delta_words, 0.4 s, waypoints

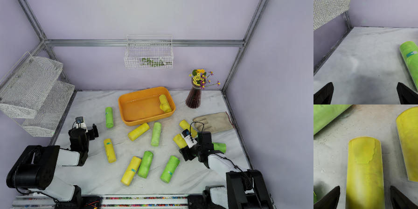R 165 851 388, -36 77 53, 83 0 56, 77. L -410 796 484, -29 36 88, 96 10 28, 94. Camera 883, 0 77 63, 100 0 0

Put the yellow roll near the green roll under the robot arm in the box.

R right 1 down 5 near 4 tipright 1 open 1 L right 0
